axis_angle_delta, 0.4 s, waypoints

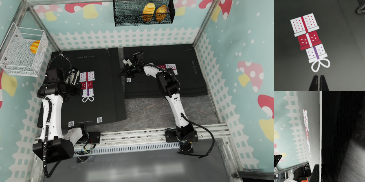R 434 93 64, -13 92 -36, 5 -36 -93, 2. L 249 316 199, 51 -13 -85, -23 -97 1, 0. Camera -166 -7 965, 46 -2 -89, -2 -100 1

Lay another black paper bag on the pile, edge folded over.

right position: -2.1 -6.0 1.0; rotation: -0.82 0.08 -0.56 12.8; gripper: 0.0
left position: 0.0 0.0 0.0; rotation: -0.13 0.09 0.99 0.4; gripper: 0.0
